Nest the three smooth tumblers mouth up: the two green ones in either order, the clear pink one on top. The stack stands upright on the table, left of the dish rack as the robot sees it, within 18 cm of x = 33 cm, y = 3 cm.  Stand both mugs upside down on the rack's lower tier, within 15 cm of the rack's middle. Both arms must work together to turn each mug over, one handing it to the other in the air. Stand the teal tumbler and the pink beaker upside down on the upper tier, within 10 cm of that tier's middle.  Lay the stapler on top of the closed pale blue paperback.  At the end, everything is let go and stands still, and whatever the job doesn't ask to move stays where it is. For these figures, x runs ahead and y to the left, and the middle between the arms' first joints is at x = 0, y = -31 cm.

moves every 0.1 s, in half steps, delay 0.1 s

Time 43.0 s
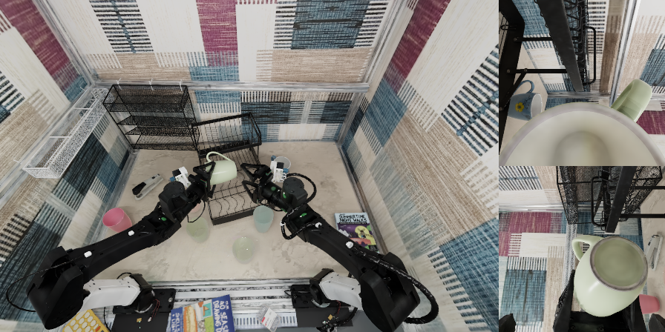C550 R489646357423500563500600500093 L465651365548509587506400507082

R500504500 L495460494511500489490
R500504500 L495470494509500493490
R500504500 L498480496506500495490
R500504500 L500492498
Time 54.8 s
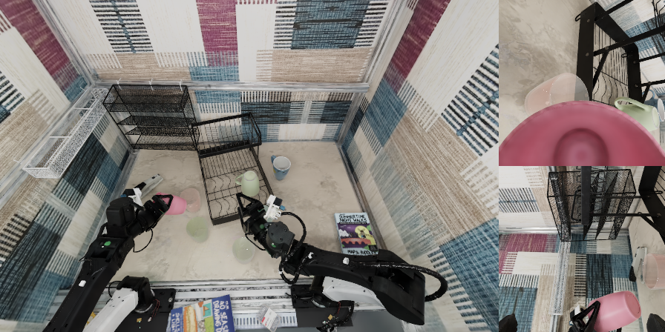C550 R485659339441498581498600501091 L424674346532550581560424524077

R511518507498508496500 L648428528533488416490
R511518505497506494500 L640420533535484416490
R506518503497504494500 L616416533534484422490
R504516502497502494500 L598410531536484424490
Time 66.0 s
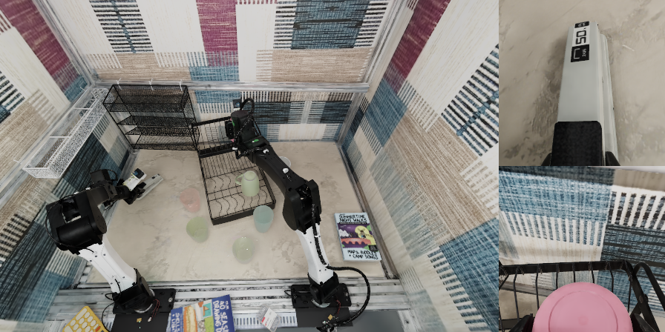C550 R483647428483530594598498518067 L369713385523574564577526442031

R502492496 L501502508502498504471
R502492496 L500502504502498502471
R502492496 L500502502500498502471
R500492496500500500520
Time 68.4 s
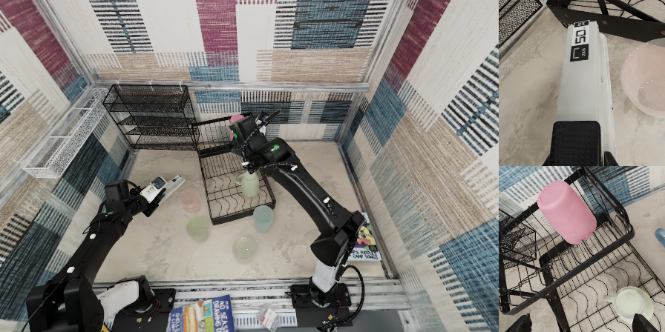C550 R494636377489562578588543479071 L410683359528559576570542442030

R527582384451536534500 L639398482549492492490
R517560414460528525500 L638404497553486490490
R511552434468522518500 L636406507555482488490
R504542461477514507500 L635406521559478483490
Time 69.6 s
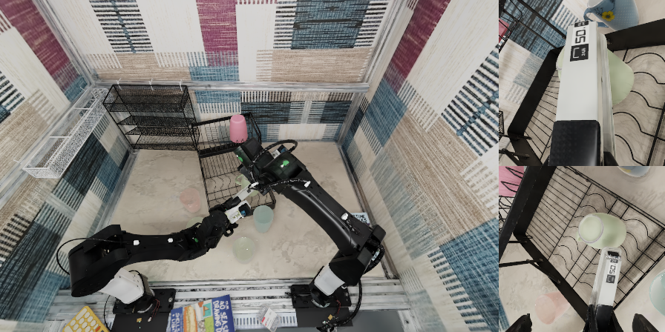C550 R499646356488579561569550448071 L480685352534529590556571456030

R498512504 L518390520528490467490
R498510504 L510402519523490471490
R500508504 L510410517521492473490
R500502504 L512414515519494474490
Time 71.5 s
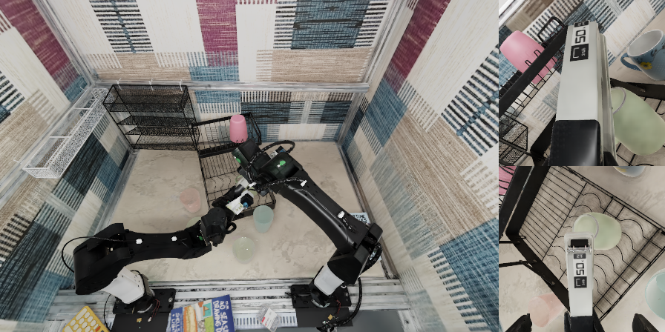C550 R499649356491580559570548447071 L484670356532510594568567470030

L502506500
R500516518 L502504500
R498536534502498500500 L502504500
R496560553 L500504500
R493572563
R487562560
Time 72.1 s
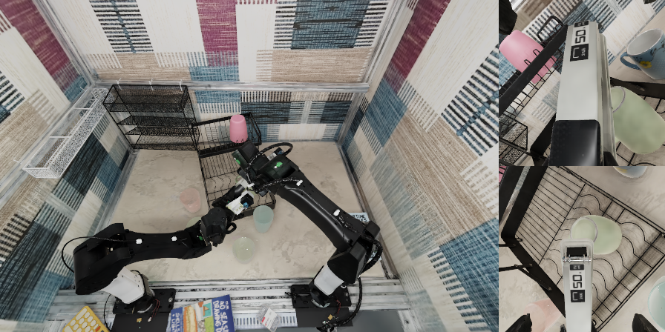C550 R499654360492580560571547447071 L484671356532510594568567470030

R481554550500494504500
R482534534500494504500
R488520521500494504500
R491512513
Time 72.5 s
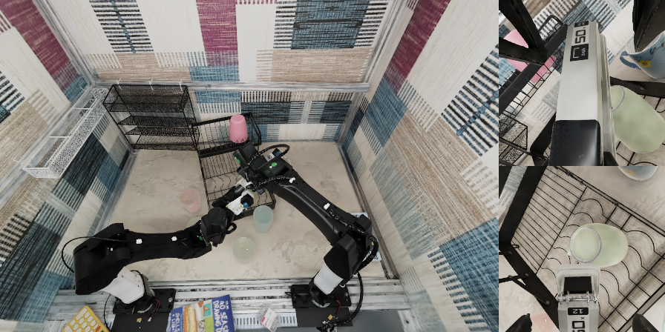C550 R498661366491579561571548448071 L484671356532511594568567470030

R497514508
R499514506496498500460
R501514506496498500460
R500514504496498500460
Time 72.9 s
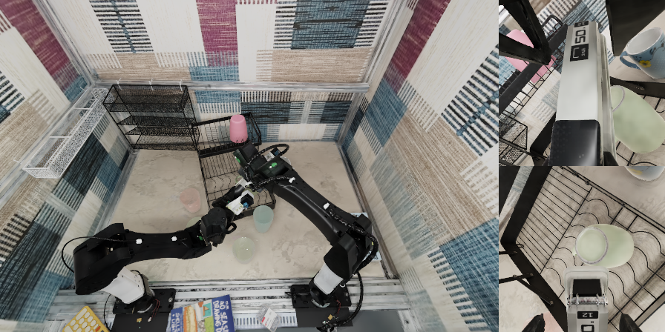C550 R497661367490578561570549449042 L484671356532511594568567470030

R498512502496498500469
R496508502498498500477
R496504502498498500477
R496504502500500500477 L504496500
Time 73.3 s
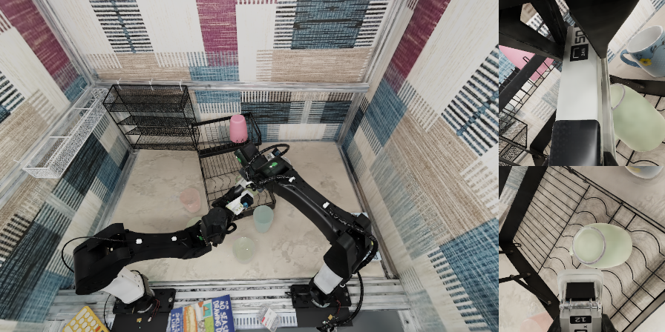C550 R498662367489579560571549448024 L483671356531511594568567470030

L504496500
L504496500
L504496500
L504496500
L504496500
L504496500
L504496500
L504496500
L504496500
L504496500
L504496498
L504496498
L504496500
L504496498502502498540
L504496498502502498540
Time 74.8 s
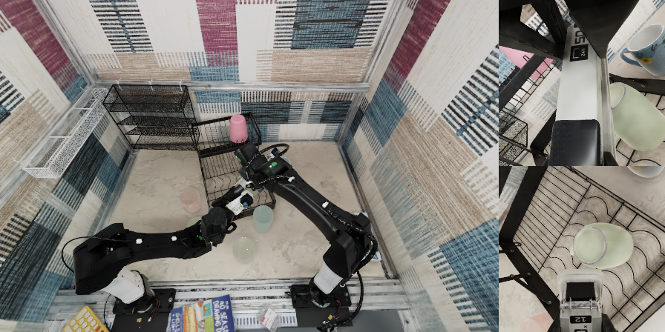C550 R497662367489579560571549449024 L483671356531511594568567470033

L502500500500500500534
R504476500504500504490 L486538504491496513500
R504456500509500507490 L480558504486494522500
R504456498509500507490 L480560504486494522500
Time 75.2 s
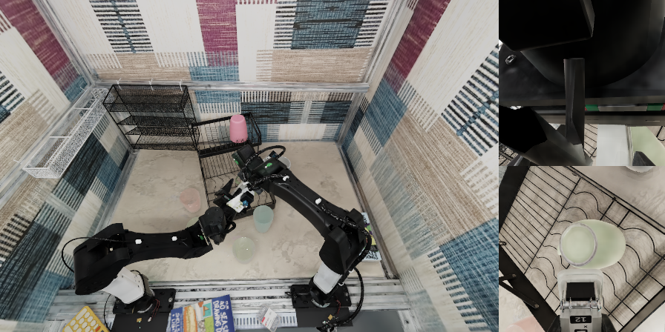C550 R497668368492582557573544447024 L487663355535502594573562472070

R502456498509500507490 L482558502486494522500
R502460498509500507490 L477552478488496519500
R502468500507500505490 L473536459490496515500
R502486500 L467520437489496507500
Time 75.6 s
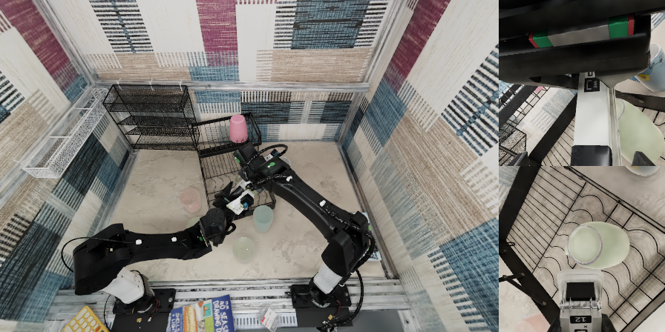C550 R497664367490580559571547448024 L485668354534507594569565470070

L469500425490496501500
R518496496496498496490 L454510431473494497500
R539484492496496496490 L437528441455490497500
R582472481483478490490 L412554447437488497524
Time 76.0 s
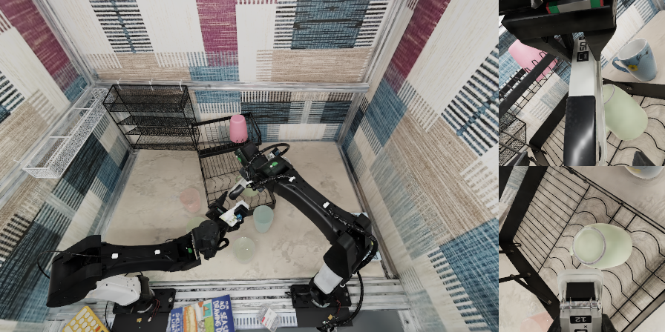C550 R499662367490579560571548448024 L480666343535512593571562465070

R615462469470460485490 L397574447425488498524
R644478454460444480490 L381588441413490498513
R650506437451430477490 L370596434403492497500
R644552421443422476490 L362600433401492497500
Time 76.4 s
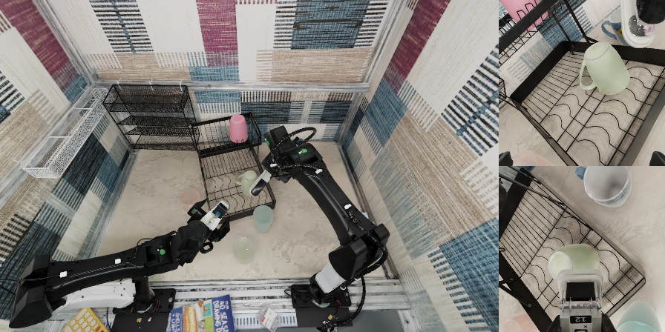C550 R521654368491585552578539451024 L465670335533537587577543452092

R634578417437418477490 L369600426399496497500
R624592418440420483490 L395590425409500498500
R618600424442422486490 L417578427419504497500
R617616429443426490490 L450556433435508495500
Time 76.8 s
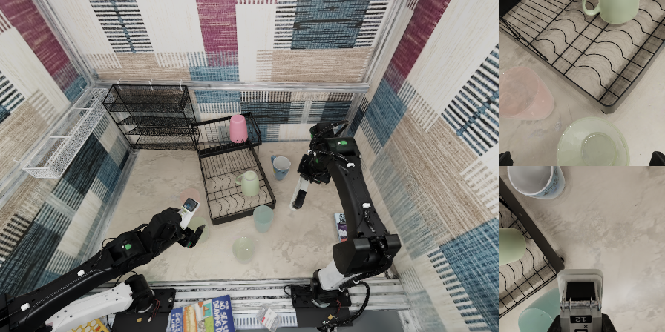C550 R549659360494595531593517466024 L444680329530567568583518447092

R619628430441432493490 L469538443449508496500
R619630432443436494490 L491520457468512498500
R619624434447440496490 L498508468480512498500
R620616436453446497490 L502502480488508501500
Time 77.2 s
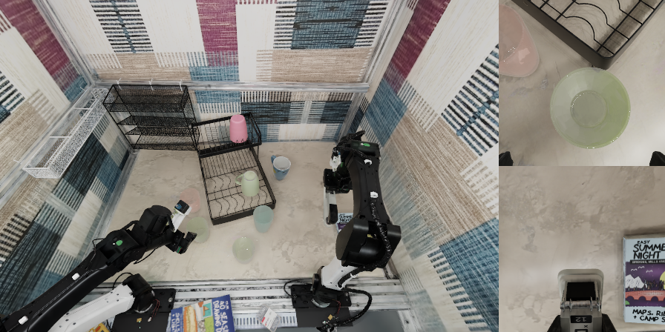C550 R575675352499600507599502490024 L438686323532580551583502444092

R620610438456450499490 L500498486492506501500
R604596444462458502490 L499496490494504503500
R587584450464462504490 L499496492494504503500
R555568454471470509490 L497496494
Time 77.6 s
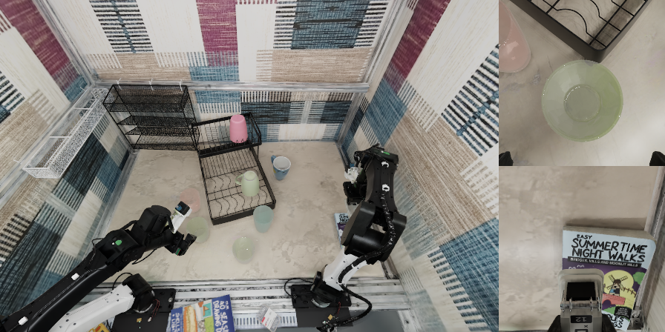C550 R595685348505600498600495503024 L438686322533581549582501443092

R533556456473476511490 L498502496
R506546461475484515490 L498504496
R488542465476488517490 L498504498
R478540466478492517490
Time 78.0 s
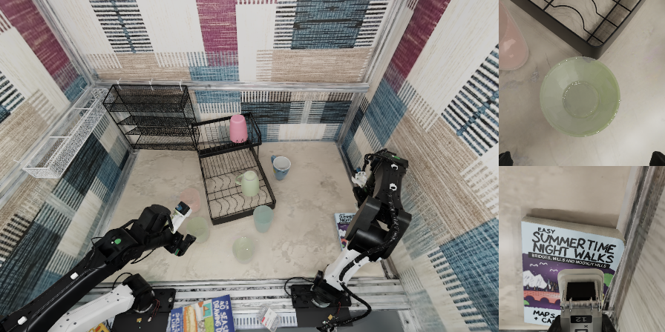C550 R604688346509599496599491512024 L438685321533582547581501442092

R476538466478494517490
R476536466478494517490
R474536465478496519490
R476532466478496517490
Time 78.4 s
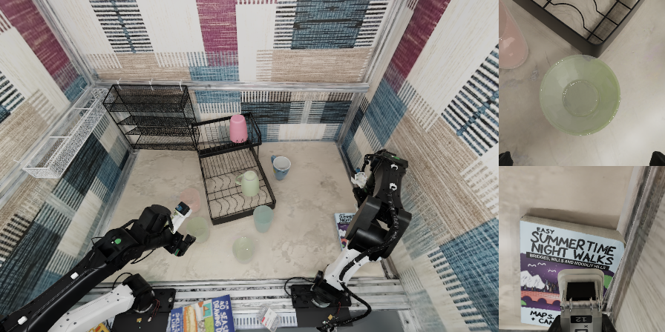C550 R604690346509599494599492514024 L438686321533582547581501442092

R479522472483498514490
R484508482491500509490
R491500489496500504490
R494498497
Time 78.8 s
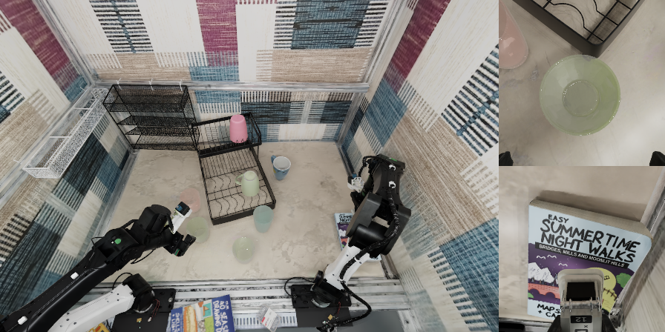C550 R602694342503599486599499516024 L438686321533582547581501442092

R496498498
hold
hold
hold
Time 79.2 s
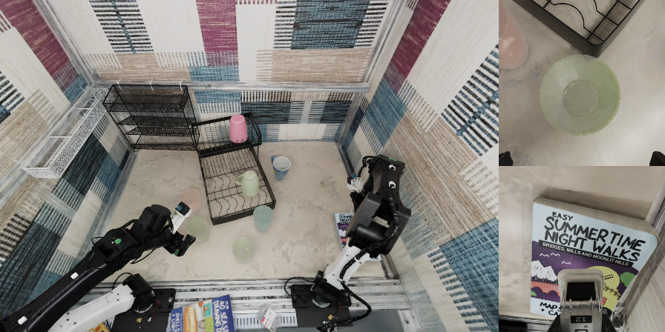C550 R601694342502599485599500516024 L438686321533582547581501442092

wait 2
R501518492502508500490 L508518513
R502538484502514500490 L517536526
R504556485502516500490 L527562539
R512558497508514495490 L531586545
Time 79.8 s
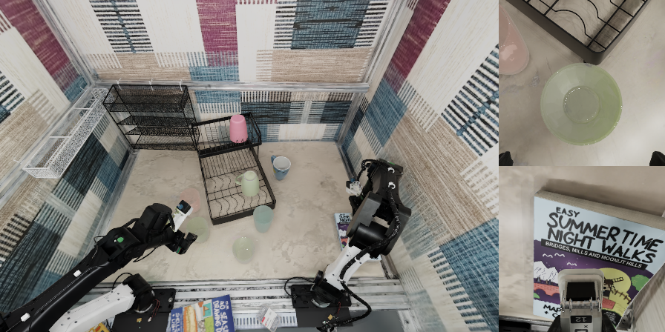C550 R600699338499598482599504513024 L439687324533581548582501442092

R516546514511510491490 L533586547
R516538520511506491490 L533574547506500495500
R517520522511504493490 L531548543509500493500
R514510519509504493490 L526536535509500493500
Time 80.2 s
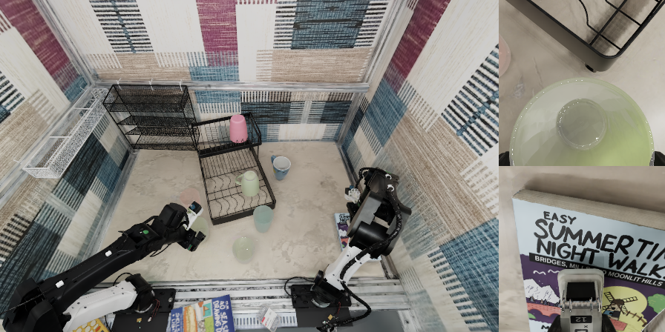C550 R600706337499598483600503509024 L443701329531584545582501442092

R510506513506504495490 L517520522508500495500
R507504509504504498490 L507514509506500497500
R507504509504504498490 L500512500
R507504509504504498490 L497514494
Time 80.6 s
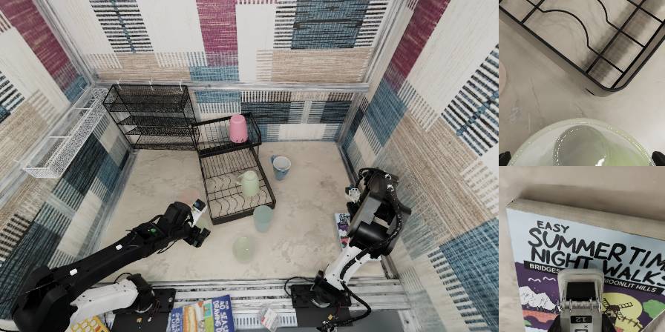C550 R601707338500599484600502509024 L446703334533581548582501443092

R507504509504502498537 L497516490498502502460
R507504509504502498537 L495518489496502502460
R507504507504500498530 L495516489496502502460
R505502506 L495516489496502502460
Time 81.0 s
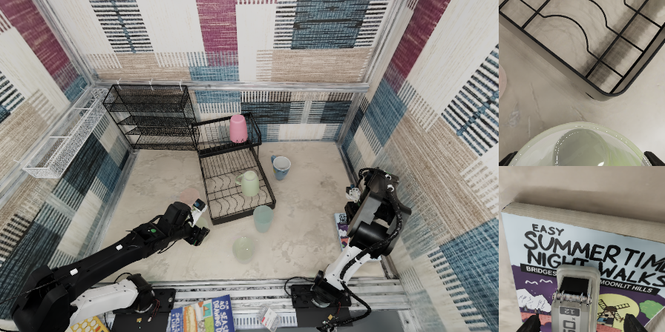C550 R601707338501599485600501508059 L447703334534580549582501442081

L495516489494500503460
L493516489494500505490
L493516491494500505490
R498478500 L493496491494500505490
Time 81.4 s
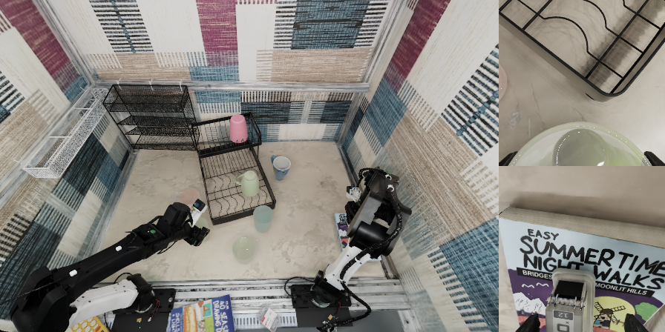C550 R602707339501599486600500508059 L447703334534580550582501442081

R498454502 L493476489494500505490
R496430504 L477458491492490503490
R495416509502498502500 L459442495494478503490
R464424500515494504500 L420430505500460500490
R432434489523490509500 L387422519506446497490
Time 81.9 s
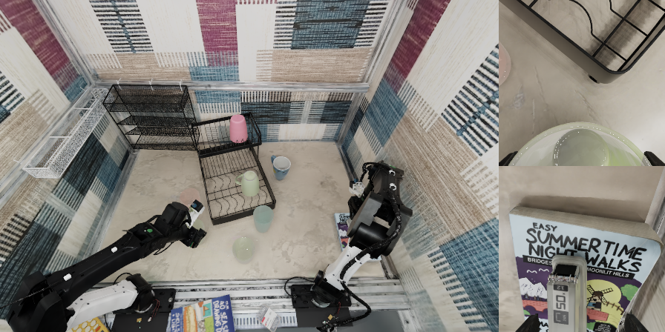C550 R603699341502599488600499508059 L443701331530583546584501445081

R381442481538486514534 L354432522508436497490
R343448485548480515534 L341446522506436497490
R316460492554478518518 L343464518506438497490
R313466503558480518500 L353476514506444499490
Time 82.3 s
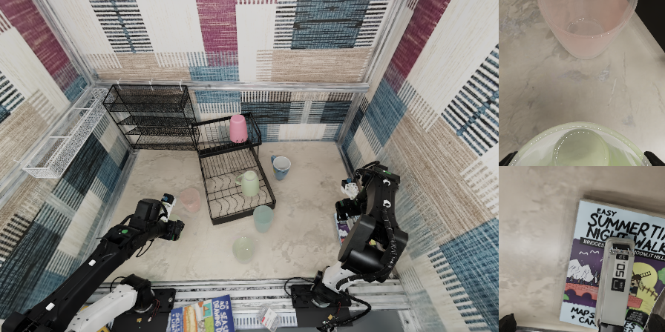C550 R586691336499600504599501515092 L418695335511583555598501479081

R315472505559484520500 L383490513506456499490
R318474506557486520500 L403506513506464499490
R322474506555490522500 L443522514508476499490
R328472507553496522500 L468528522512482499490
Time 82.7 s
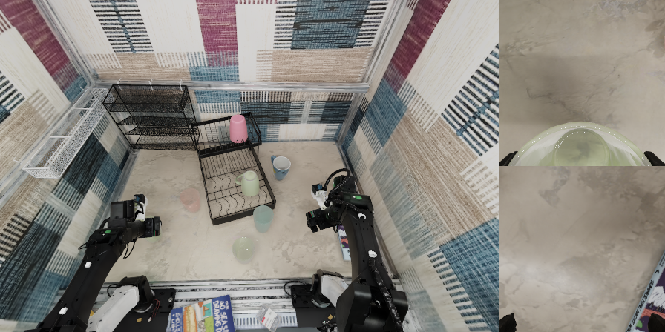C550 R555688332489595529595501531093 L398698334494585553600502509081

R340472510551502522500 L489520527514492500490
R350472513551506522500 L491508531518494500490
R500500500500500500500 L500500500500500500490
R500500500500500500500 L500500500500500500490
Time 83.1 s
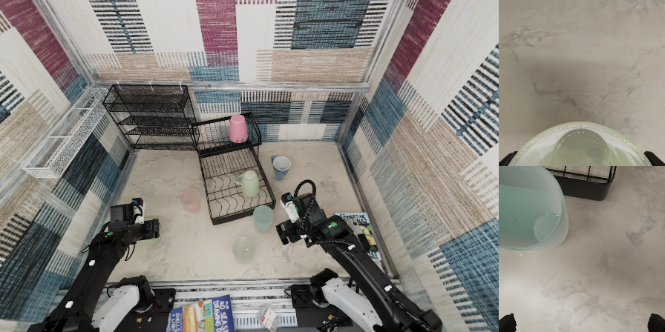C550 R529687328476587543589502545093 L396703335492584554599502512082

R517496504 L503500488492500499490
R460486488506482503500 L503500488492500499490
R482486498507492505500 L503500488492500499490
R492488505506498503500 L501500488492500499490
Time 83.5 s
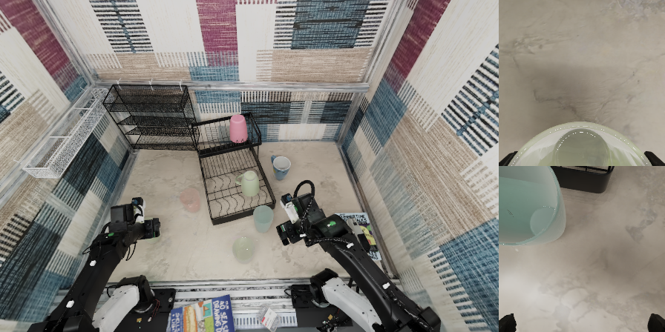C550 R531688328479589541590501544093 L396703336492583555599502512082

R494488505506500503500 L501500488492500499490
R477482507509500505500 L502502486496500498490
R459476511511500507500 L502506486500500496490
R431464516523500511500 L501506488
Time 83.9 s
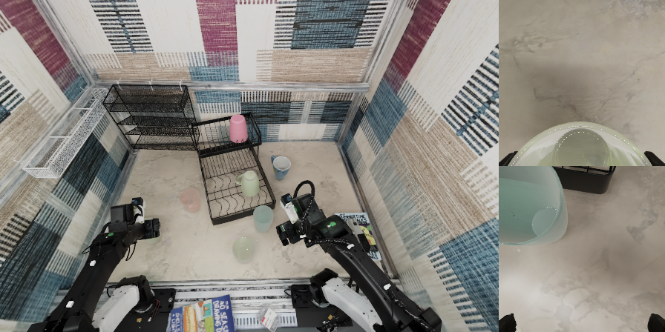C550 R529688327478588541590502545093 L396703335492583555599502512082

R415452528536506516500 L501506492
R413446536540510520500 L501504494498500498514
R424448541538516520500 L501504494498500498512
R446458540530518517500 L501504494498500498512
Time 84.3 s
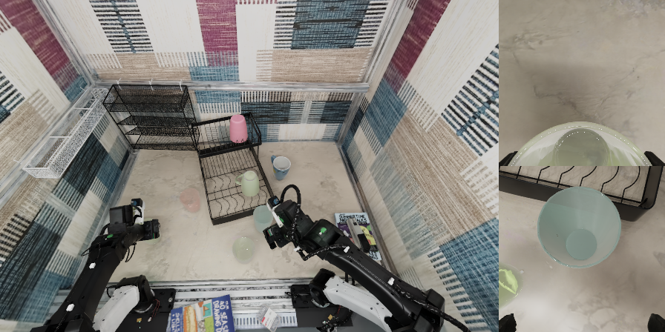C550 R517684326471582549587501549093 L396703334492584554599501512087

R458464535524516513500
R475470529517512510500 L500474500
R485474524513510509500 L499454494506500501500
R488476521511506507500 L500428486506500501500
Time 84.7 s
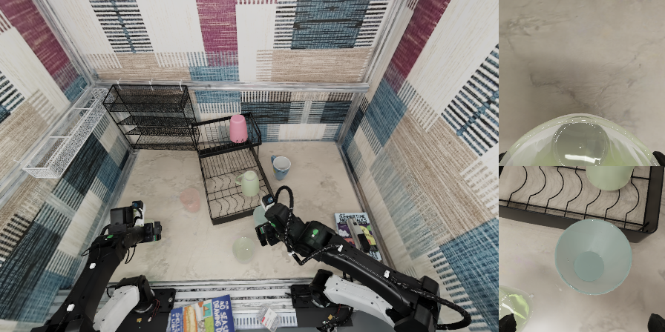C550 R512682329471577556589501545093 L396704332493585552599500512092

R490476517511504505500 L500408484508500501500
R490478515509504505500 L504396483512504501500
R490478515509504505500 L512398479512508501500
R489480513509502505500 L530388499524520499500
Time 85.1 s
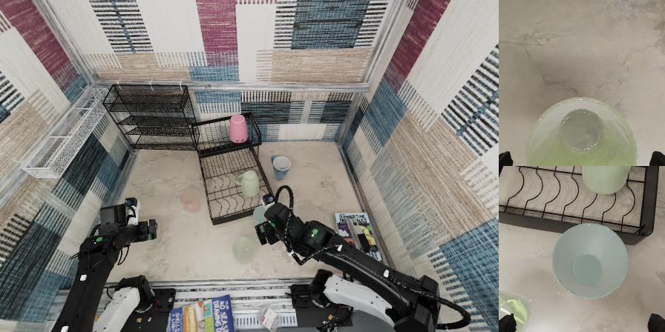C550 R512681330472576558590500544093 L396692329493583556599500512092

R491482509507500505500 L547374521536528498500
R494490505 L562372547544534497500
R498494502 L569374563550536496500
L562386568550532496500
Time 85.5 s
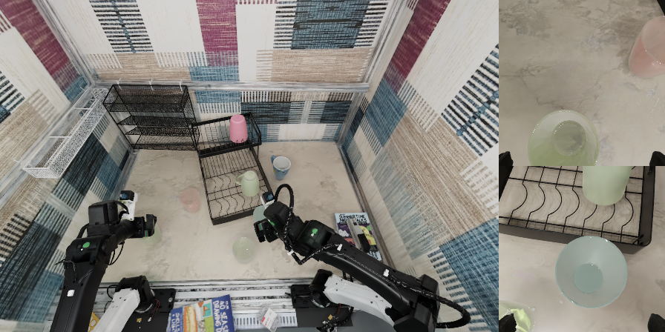C550 R510679331470574561590501543093 L402676331501574567600499499092

L552392569552528496500
L539404560546522497500
L532412551542518497500
L520424538534512498500
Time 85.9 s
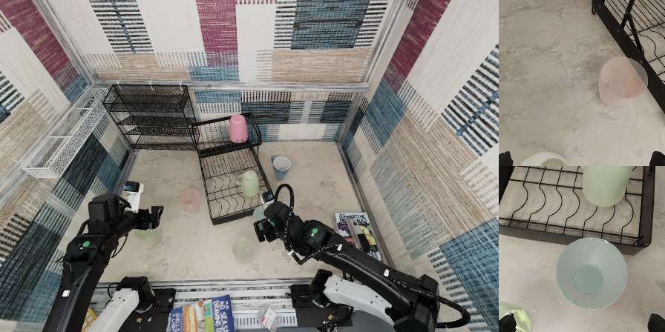C550 R510679331470573561590501543093 L409668338512563577599498486092

L515434526528508499500
L510444521522506500500
L508450517520504500500
L508452517518504500500
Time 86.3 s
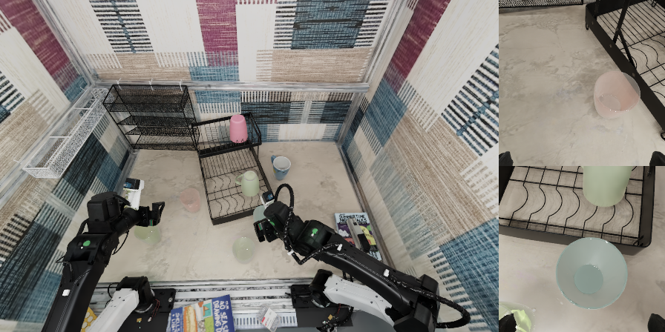C550 R510679331470573561590501543093 L411665340515559580599498483092

L508452515518504500500
L506458513516502500500
L503474510510502501500
L502490504
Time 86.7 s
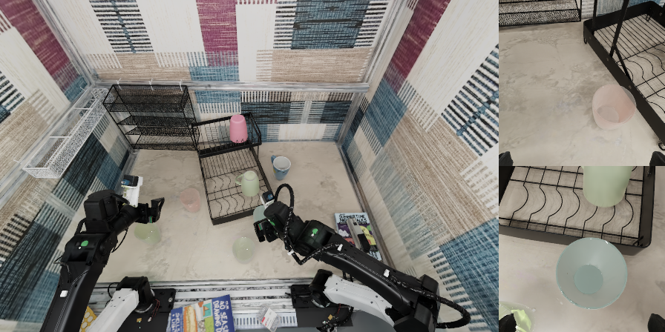C550 R510679331470573561590501543093 L412660342516553583598499482092

hold
hold
hold
hold
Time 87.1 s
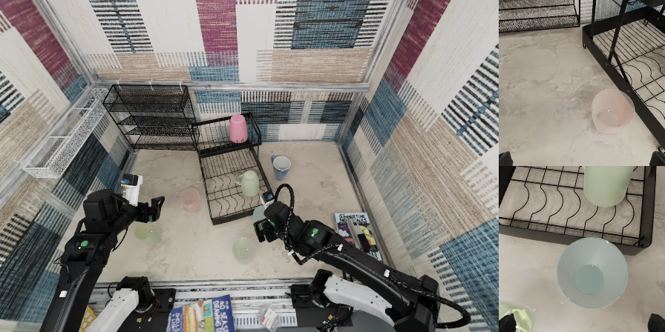C550 R510679331470573561590501543093 L412659343516552584598500481092

R505522506502498500500 L513496494498498486500
R509542511506496499500 L529492491497496472500
R503574530508494501500 L558482481496490448500
R495598547506492499500 L578474475494486428500
R476590559506492501500 L593462469494480410500
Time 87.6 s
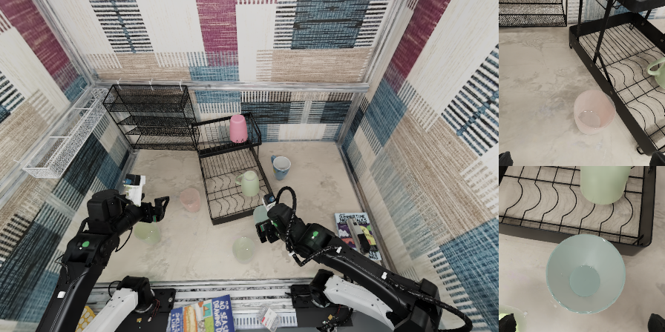C550 R512685333469573562590500544093 L419658341525551583597486479092

R461574565506492503500 L591460470491472400500
R458548555509494507500 L592464474486468393500
R465534546509496509500 L588472478482464391500
R479520529509498507500 L583470485480458390500
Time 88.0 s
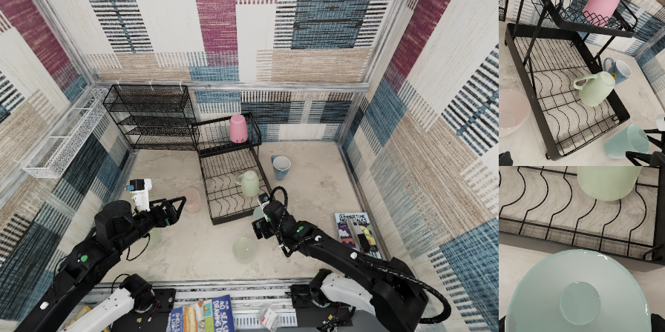C550 R508697342469573561589499546093 L440648333546536581580445479092

R490514515504498504500 L581464489480456390500
R496514504502498502460 L574460494482454391500
R502518500500500500460 L566458499484454393500
R504522498498500498460 L553462502487456405500
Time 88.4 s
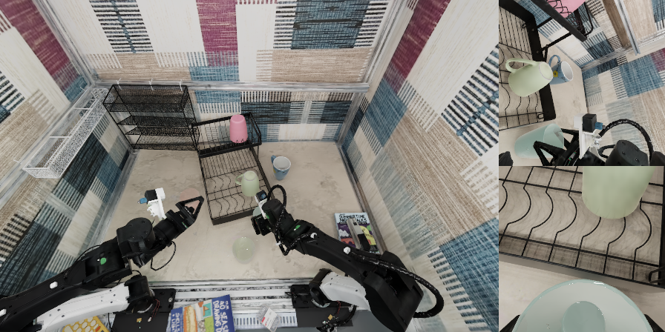C550 R506697345466570563588500547077 L459642326554519582546411491092

R504522498498500498460 L541462504488460415500
R506498497498500496460 L523468506492468432500
R507474493 L511478505494474446500
R512444485491504511490 L495490507496480466500
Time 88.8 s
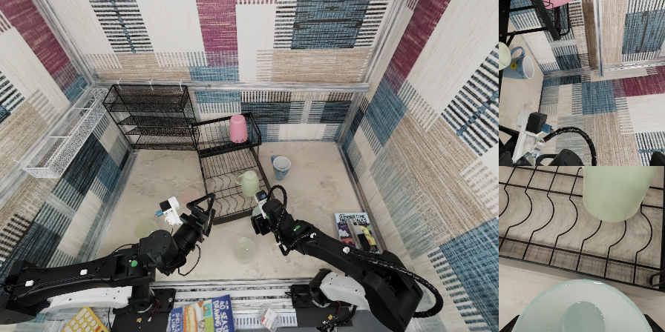C550 R505697345465569564588501547077 L470636325548505587512401499092

R517412476489508527490 L491504507496486482500
R513380472486514558490 L489516507495490492500
R504366467481518579490 L491522505496492498500
R492372467474518591490 L494526505496494502500
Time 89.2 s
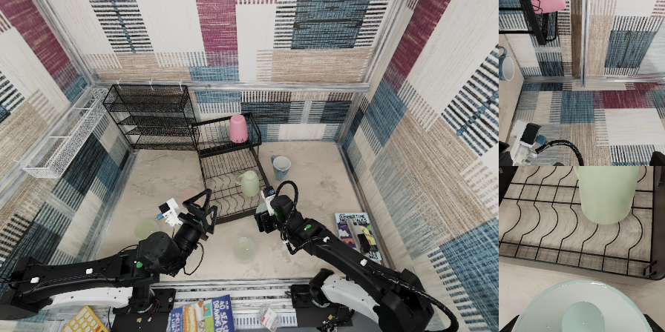C550 R509686343459566563589515542077 L470632325544499590498400499092

R480378466470516596490 L496528502496496504500
R463378474469516600490 L498526502497498506500
R453370479471516604490 L500518502497498506500
R445358494474518608490 L500510500
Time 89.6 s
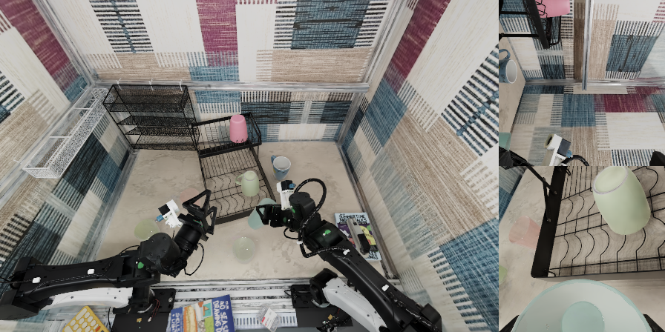C550 R508672339441553561578556527077 L469634326542500591498400500092

R442344504478520611490 L500508500
R439340513482522609490 L500504500
R435340513486520606490
R443354516489520596490
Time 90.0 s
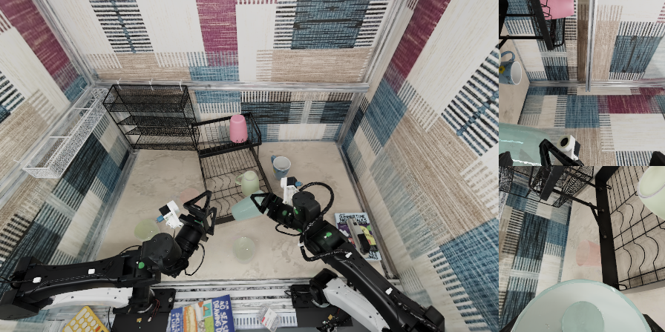C550 R500658339428531562546588509077 L469635326541501591500400501092

R458364523489522586490
R478380519494520569490
R490390515498518557490 L500496500
R499404508505512542490 L500496500
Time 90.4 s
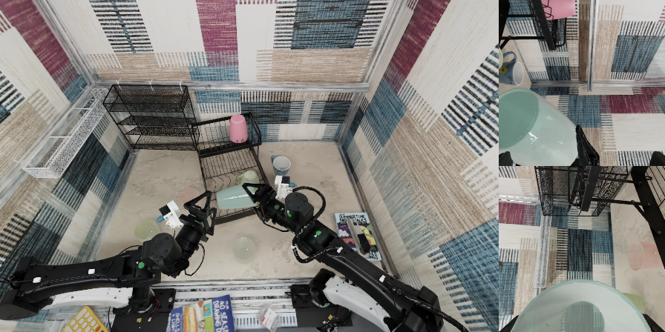C550 R492648342426514566516599497077 L469636326541502591501400502092

R502418504508508531490 L500494500
R504432502509506523490 L500494500
R502440500510504517490 L500496500
R502442498510502515490 L500496500
